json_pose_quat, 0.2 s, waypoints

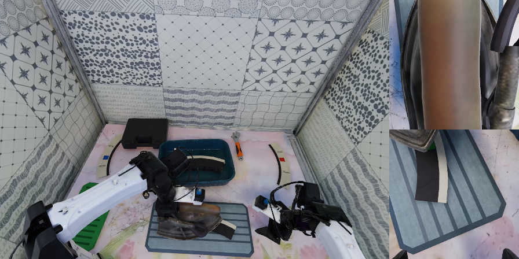R 186 -228 120, 22 57 -79, 93 -37 -1, 79. L 199 74 169, -5 -25 -97, -100 3 5, 33. Camera -55 14 820, 69 1 -72, 4 -100 2
{"right": {"position": [0.186, -0.228, 0.120], "rotation": [0.184, -0.786, -0.529, -0.263], "gripper": 0.079}, "left": {"position": [0.199, 0.074, 0.169], "rotation": [0.107, 0.693, -0.709, 0.071], "gripper": 0.033}}

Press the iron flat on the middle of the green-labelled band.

{"right": {"rotation": [0.185, -0.785, -0.529, -0.264]}, "left": {"position": [0.200, 0.047, 0.162], "rotation": [0.080, 0.697, -0.711, 0.050], "gripper": 0.000}}
